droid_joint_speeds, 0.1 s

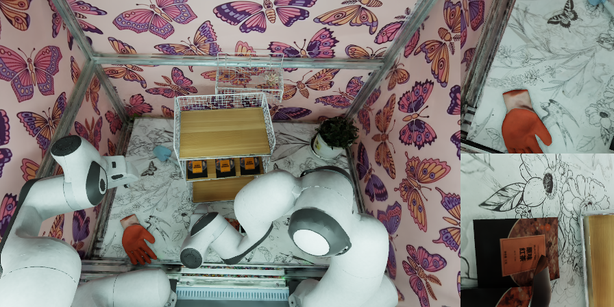R joints 19 29 45 -136 -89 131 91, 253 118 77, 54 -4 -84, 84 0 54, 5. L joints 12 -39 7 -158 5 119 41, 312 411 318, 0 0 -100, 33 -94 0, 78. Camera 0 20 1133, 49 0 -87, 2 -100 1

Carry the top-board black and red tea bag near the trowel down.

[-0.01, -0.02, 0.02, 0.01, 0.06, -0.02, -0.05, 1.00, 0.00, 0.00, 0.00, 0.00, 0.00, 0.00, 0.00, 0.00]
